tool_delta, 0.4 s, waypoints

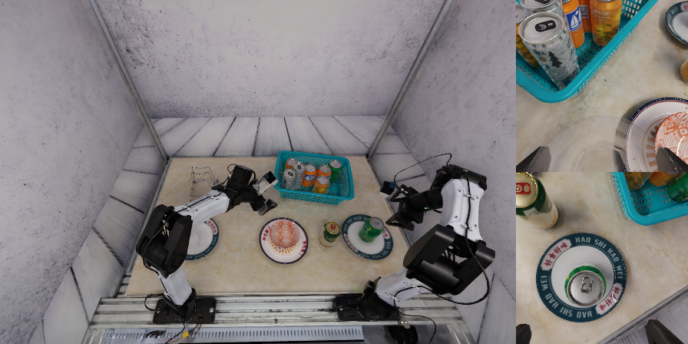R 461 656 401, -33 90 28, 49 -9 87, 88. L 38 722 508, 71 61 34, 44 -1 -90, 82. Camera 875, -1 75 67, 100 1 0

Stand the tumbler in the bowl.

R500500500500500500501 L506612498464504525486
